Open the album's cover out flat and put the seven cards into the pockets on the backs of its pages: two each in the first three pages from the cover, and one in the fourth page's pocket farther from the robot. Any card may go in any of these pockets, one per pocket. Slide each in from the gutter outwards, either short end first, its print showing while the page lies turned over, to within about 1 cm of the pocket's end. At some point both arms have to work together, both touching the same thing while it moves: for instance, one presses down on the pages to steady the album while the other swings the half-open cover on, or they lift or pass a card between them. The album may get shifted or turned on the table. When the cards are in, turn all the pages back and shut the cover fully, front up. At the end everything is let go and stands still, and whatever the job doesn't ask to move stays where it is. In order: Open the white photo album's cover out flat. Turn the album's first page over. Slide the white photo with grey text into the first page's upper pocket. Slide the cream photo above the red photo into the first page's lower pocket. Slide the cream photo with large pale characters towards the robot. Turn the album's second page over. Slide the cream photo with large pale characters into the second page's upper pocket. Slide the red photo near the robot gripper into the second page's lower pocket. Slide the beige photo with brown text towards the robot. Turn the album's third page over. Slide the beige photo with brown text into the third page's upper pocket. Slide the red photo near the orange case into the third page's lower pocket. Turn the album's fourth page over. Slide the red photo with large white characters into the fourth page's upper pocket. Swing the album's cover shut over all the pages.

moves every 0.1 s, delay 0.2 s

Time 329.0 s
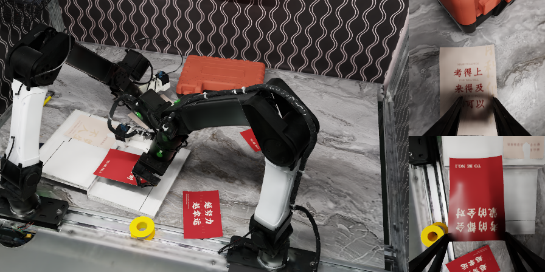C544 R464710438462591516535499594091 L460731514536587533567501426050

R501501498 L517501491498490501500
L518501491498490501500
L516501491498490501500
L517500490497490501500
L517500490497490501500
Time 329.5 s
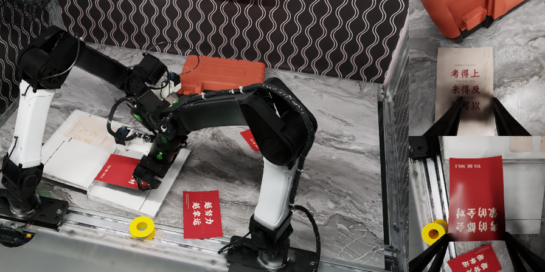C544 R464711437464592513534500594091 L469731513531587538575502434050

L518500489496490500500
L518500489497491500500
L518501489497491500500
L518501489497491500500
L519500489496491500500
